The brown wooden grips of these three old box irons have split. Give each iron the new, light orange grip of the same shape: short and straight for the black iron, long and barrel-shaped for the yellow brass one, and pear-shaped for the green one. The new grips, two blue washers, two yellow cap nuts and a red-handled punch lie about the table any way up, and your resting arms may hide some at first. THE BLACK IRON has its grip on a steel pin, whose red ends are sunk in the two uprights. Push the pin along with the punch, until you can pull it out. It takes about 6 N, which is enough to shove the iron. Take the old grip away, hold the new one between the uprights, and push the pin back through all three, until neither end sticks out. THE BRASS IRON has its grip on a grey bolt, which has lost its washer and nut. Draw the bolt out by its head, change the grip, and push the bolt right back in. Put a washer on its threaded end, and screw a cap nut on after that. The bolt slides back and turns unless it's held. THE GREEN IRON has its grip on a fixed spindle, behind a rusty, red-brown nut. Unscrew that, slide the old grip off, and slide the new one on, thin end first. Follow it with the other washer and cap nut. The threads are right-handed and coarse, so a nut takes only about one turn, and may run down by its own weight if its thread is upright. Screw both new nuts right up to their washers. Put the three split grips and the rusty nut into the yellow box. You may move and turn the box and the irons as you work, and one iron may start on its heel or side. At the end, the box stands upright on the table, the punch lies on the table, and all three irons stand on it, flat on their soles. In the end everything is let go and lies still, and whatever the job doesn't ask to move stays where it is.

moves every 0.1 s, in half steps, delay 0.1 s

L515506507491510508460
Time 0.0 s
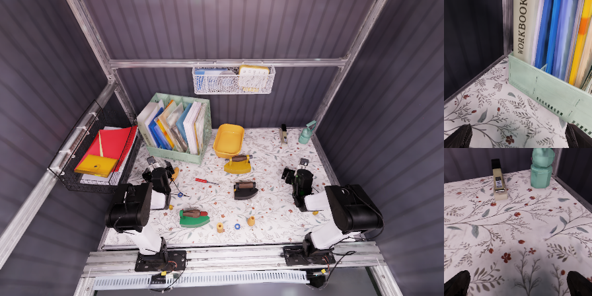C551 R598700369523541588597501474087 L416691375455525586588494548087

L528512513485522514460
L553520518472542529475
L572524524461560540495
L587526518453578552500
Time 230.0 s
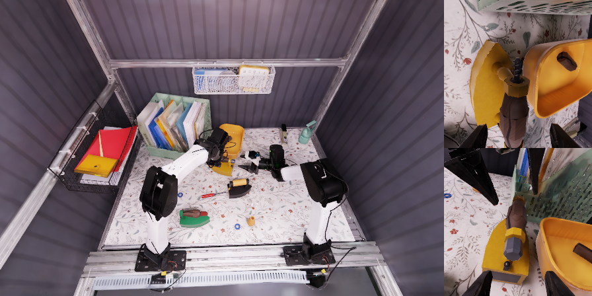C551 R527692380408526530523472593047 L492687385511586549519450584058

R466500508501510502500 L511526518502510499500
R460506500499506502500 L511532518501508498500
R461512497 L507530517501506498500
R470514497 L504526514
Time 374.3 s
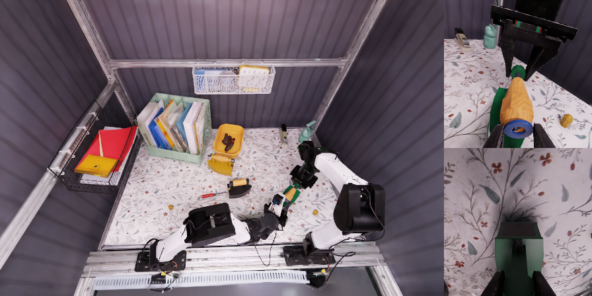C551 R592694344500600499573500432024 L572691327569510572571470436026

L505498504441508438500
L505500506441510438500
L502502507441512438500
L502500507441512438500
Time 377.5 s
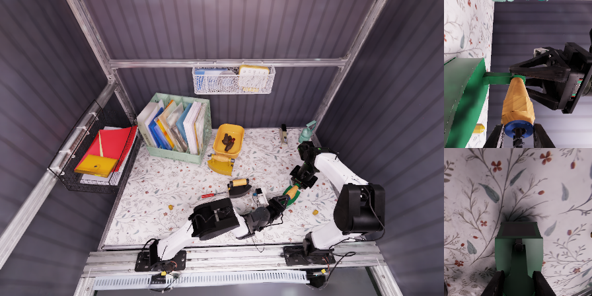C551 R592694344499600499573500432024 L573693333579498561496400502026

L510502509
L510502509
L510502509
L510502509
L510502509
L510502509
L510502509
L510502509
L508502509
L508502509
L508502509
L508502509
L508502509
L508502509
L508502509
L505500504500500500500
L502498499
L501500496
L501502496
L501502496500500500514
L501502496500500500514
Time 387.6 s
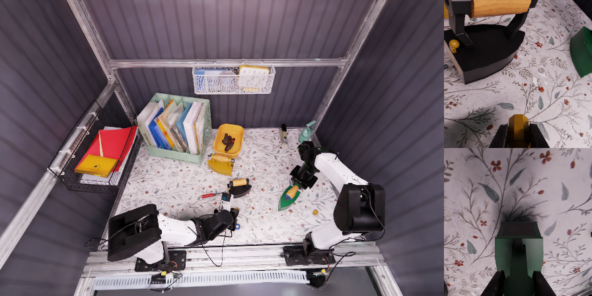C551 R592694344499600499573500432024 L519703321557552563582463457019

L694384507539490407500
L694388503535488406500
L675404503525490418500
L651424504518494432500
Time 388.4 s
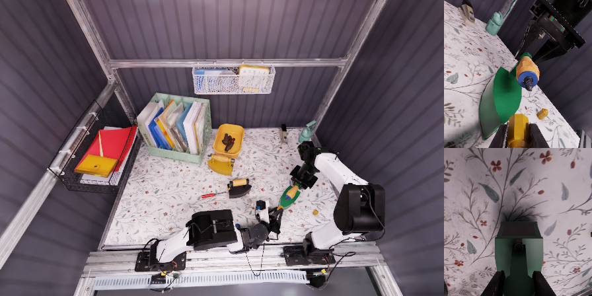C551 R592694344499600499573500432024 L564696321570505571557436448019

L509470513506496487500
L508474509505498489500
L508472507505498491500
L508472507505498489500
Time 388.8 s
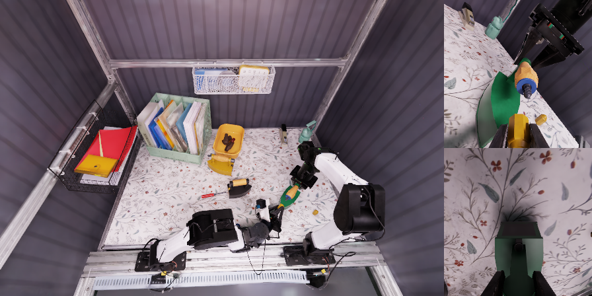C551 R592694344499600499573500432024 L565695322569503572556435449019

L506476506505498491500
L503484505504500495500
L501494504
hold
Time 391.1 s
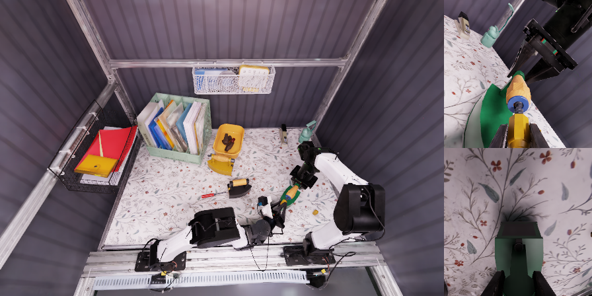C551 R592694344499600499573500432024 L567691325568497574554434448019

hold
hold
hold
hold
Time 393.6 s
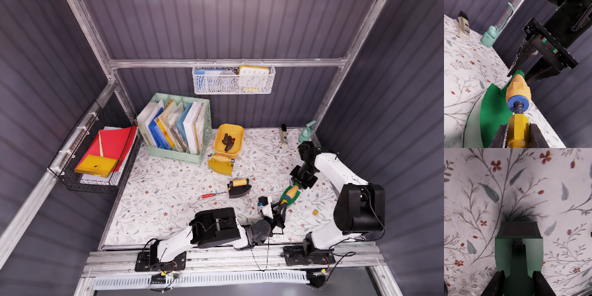C551 R592694344499600499573500432024 L568691325568497573553433448019

L507504512
L505504512500498500500
L505504512
L505502510501498498500
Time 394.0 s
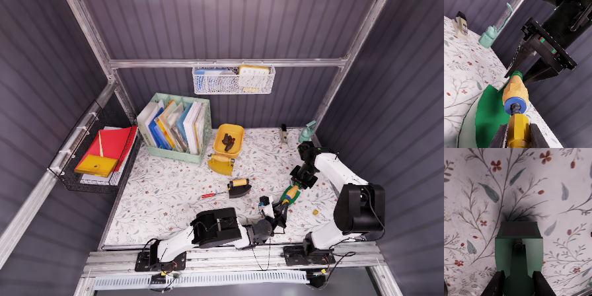C551 R592694344499600499573500432024 L569691325568496574553433448019

L506502508
L506502508
L506502508
L506502508
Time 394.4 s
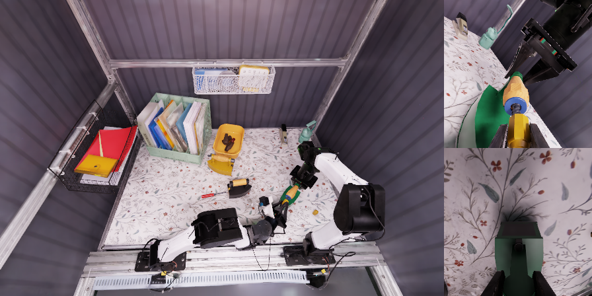C551 R592694344499600499573500432024 L569691325567494574552432448019

L506502506486500490500
L508502502473502479500
L510502501462504467500
L512502502456504459500
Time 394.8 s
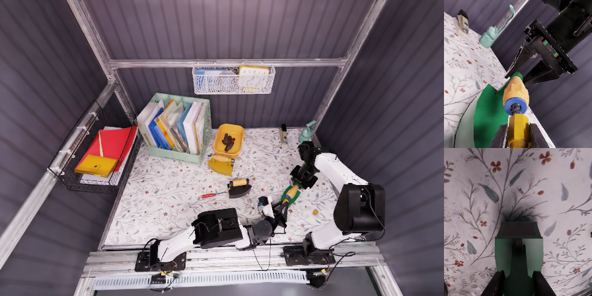C551 R592694344499600499573500432024 L569691326566494575548426452019

L512504502451506456500
L512506502449506455500
L510506507449506455500
L507506511449506455500
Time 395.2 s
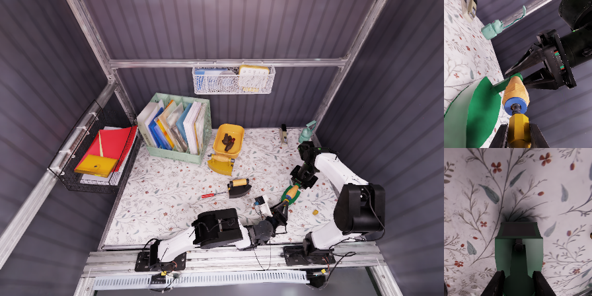C551 R592694344500600499573500432024 L569692326565495576529409469019

L507506512449508455500
L505504512447508455500
L506500514447508455500
L506498514448508457500
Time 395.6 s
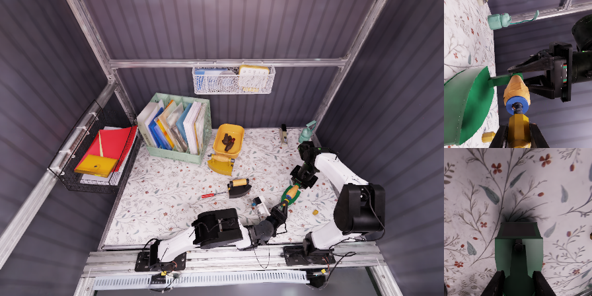C551 R592694344500600499573500432024 L568693327565496576505401490019

L507494512448508457500
L509494513449510455500
L509496513451510456500
L509496513452510458500
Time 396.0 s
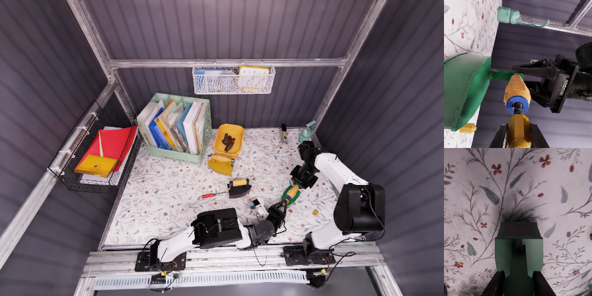C551 R592694344500600499573500432024 L568694327565497576481403512019

R497500497 L509496513465510471500
R497500497 L509498513476508484500
R497500497 L509498513485508493500
R497500497 L509498513490508499500
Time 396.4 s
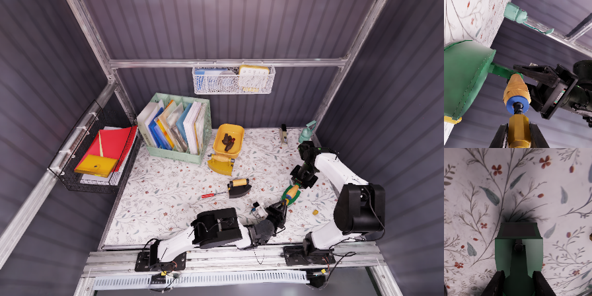C551 R592694344500600500573500432024 L568695327566497575466410526019

R497500497 L509496513493508502500
R497500497 L509498513495506503500
R497500497 L509498513494506505500
R497500497 L509496513494506505500
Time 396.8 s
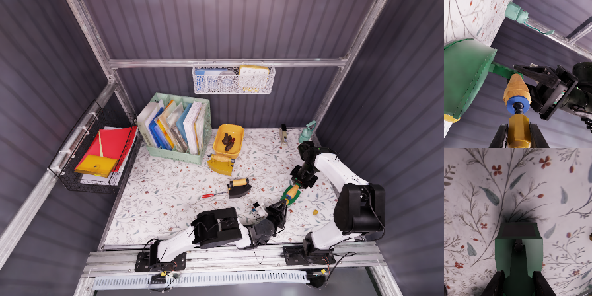C551 R592694344500600500573500432024 L569695327566498575465411528019

R497500497 L509498513494506505500
R497500497 L509496513496506505500
R497500497 L509496513496506505500
R497500497 L509496513496506505500
R497500497 L509496513496506505500
R497500497 L509496513496506505500
R497500497 L509496513496506505500
R497500497 L507496512496506505500
R497500497 L505496512496506505500
R497500497 L505498506496508505500
R497500497 L504498501496508507500
R497500497 L502498501496508507500
R497500497 L500500500496508507500
R497500497 L499500502496508507500
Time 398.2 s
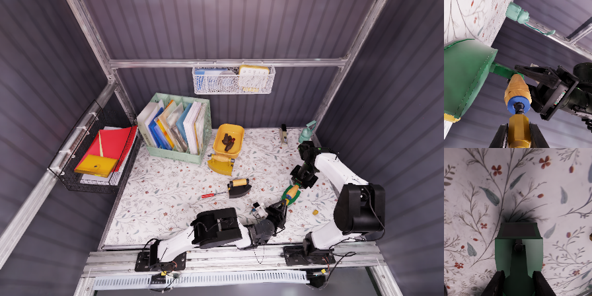C551 R592694344500600500573500432024 L569695327566498575465411528019

R497500497 L500500500496508507500
R497500497 L502500501496508505500
R497500497 L502500501496508505500
R497500497 L501500504511506520500
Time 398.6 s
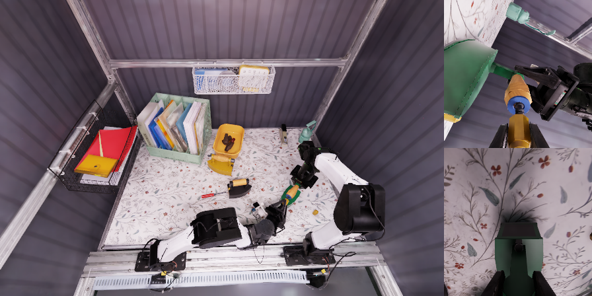C551 R592694344500600500573499431024 L568695327566499575466410528019

R497500497 L500500508525504535500
L500500508540502548500
L499498510550500557500
L503496505555500561500
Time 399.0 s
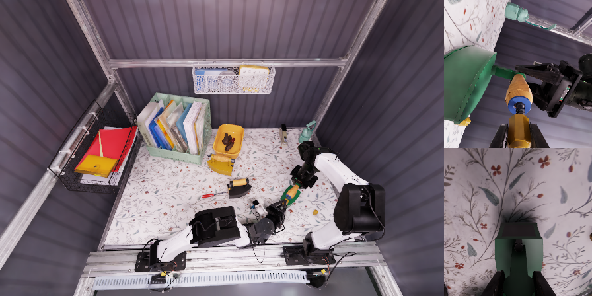C551 R592694344500600500573499431024 L568695328567500574479404519019

L506494502559500562500
L508494500559500562500
L510494501560502562500
L511496503560502562500
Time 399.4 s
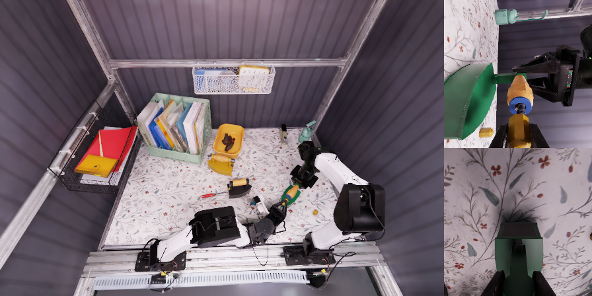C551 R592694344500600500573499431024 L568694328567500574508401494019

L511498505560502562500
L512498508560502562500
L512500508560502562500
L512500510562502563500
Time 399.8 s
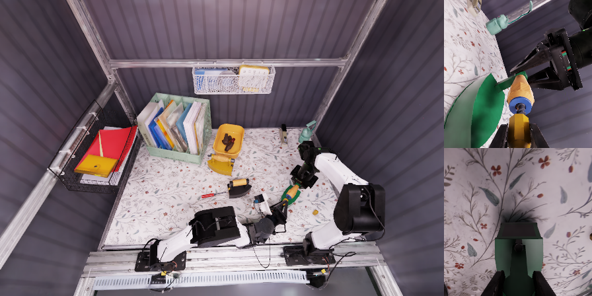C551 R592694344500600500573499431024 L569692327567500574536412468019

L511500512562502563500
R497500497 L511498512559504560500
R497500497 L513496512556504557500
R497500497 L513498512540504539500
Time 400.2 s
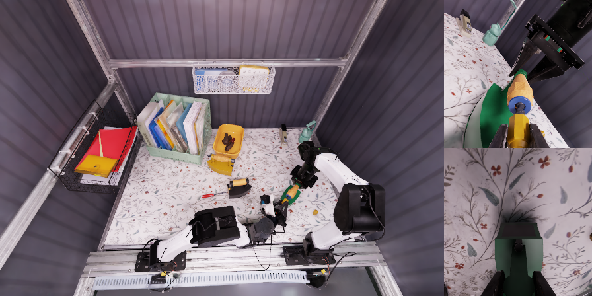C551 R592694344500600500573500431024 L570692327567500574558438447019

R497500497 L514498510528504525500
R497500497 L514498510517504513500
R497500497 L514498510510504507500
R497500497 L514498510507504504500
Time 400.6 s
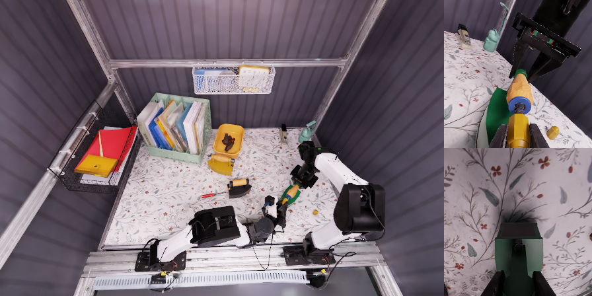C551 R592694345500600500573500431024 L570691327568499574565453440019

R497500497 L510502507505504504500
L504502499
L504502499
L504502499
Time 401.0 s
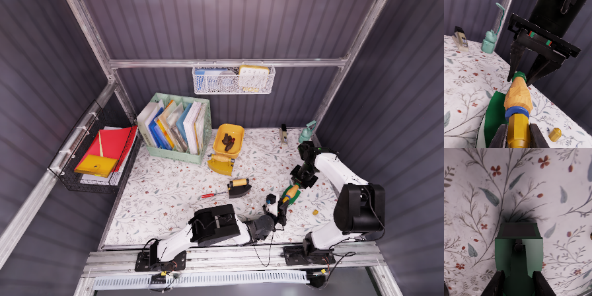C551 R592694345500600500572500431024 L571691328569499573565456438019

L504502499
L504502499
L504502499
L504502499
L504502499
L504502499
L504502499
L502504499492502493500
L501506496486506492500
L501504498459506464500
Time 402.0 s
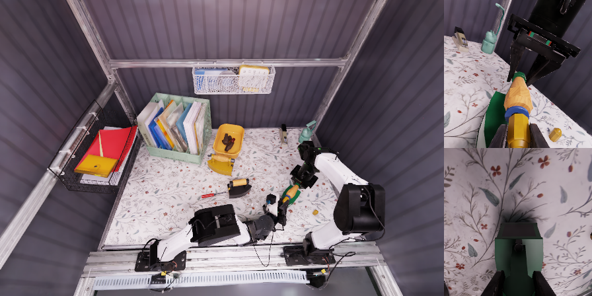C551 R592694345500600500572500431024 L571691328569499573565456438019

L499502496435508438500
R497500497 L499502496416508418500
R497500497 L499500496405510406500
L501498496401510401500
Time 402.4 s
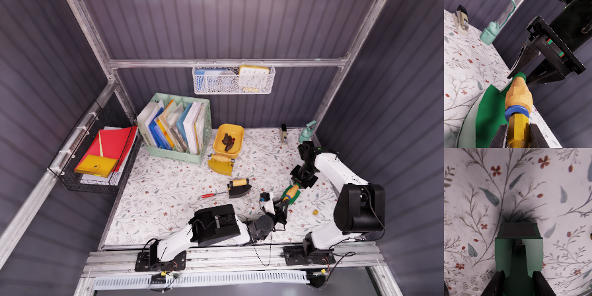C551 R592694345500600500572500431024 L570691329569499573548425454019

L501498496397510398500
L501498496396508395500
L501496498396508395500
R497500497 L502498499414508413500
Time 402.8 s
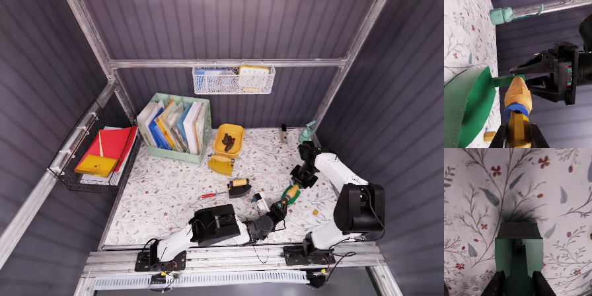C551 R592694345500600500572500431024 L569693329569499572504400495019

R497500497 L504498501431506431500
R497500497 L505498504455506455500
R497500495 L508498507473504471500
R497500497 L509498505486504483500
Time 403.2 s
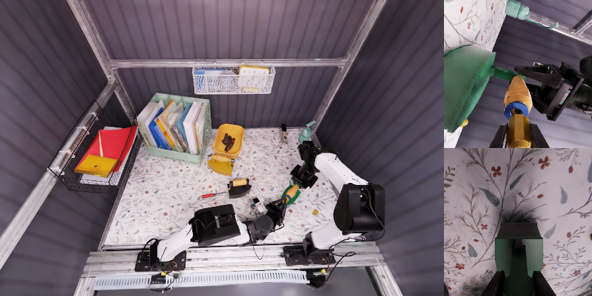C551 R592694345500600500572500431024 L569695330569500572474407525019

R497500495 L509498505492504491500
R497500495 L509498505510502509500
R497500497 L509498505526502525500
R497500497 L508500507551502551500
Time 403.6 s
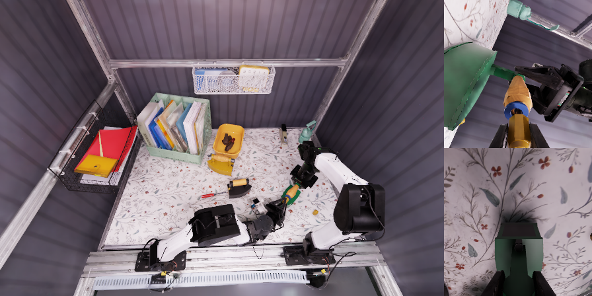C551 R592694345500600500572500431024 L569695330569500572473407526019

R497500495 L508500507570502572500
R497500495 L510500507586500589500
R497500495 L510502507594500598500
R497500497 L510502507596500603500
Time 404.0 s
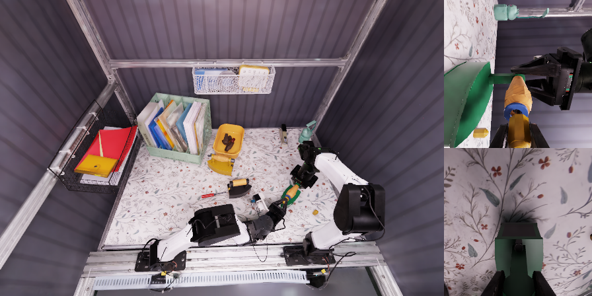C551 R592694345501600500573500431024 L569693330569499572505400494019

R497500495 L510504509598500605500
R497500495 L508504509600500606500
R497500495 L508504509599500608500
R497500497 L507504511601498608500
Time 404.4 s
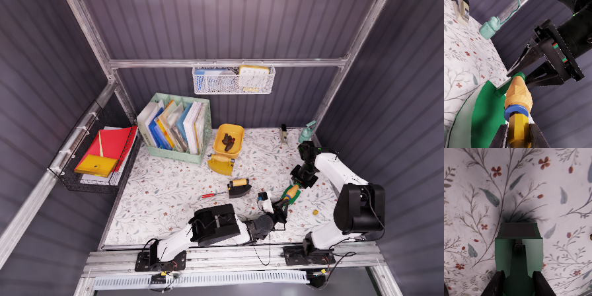C551 R592694345501600500573500431024 L570691329570499572548427452019

R497500495 L507504511600498610500
R497500495 L507502511600498610500
R497500495 L505502512600496610500
R497500495 L506502508601496608500
